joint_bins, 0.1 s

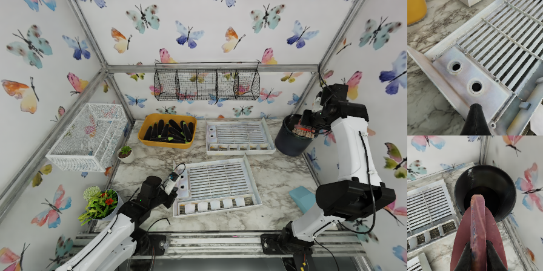R joints -13 101 115 -67 7 4, 424 -428 307, 57 -26 -78, -37 -93 4, 17. L joints -24 45 16 -15 11 11, 213 175 71, 56 -46 -69, -63 -77 0, 0. Camera -53 42 802, 63 0 -77, -1 -100 0

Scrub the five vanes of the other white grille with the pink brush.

124 137 138 127 127 126 0 128 128 128 128 128 127 0
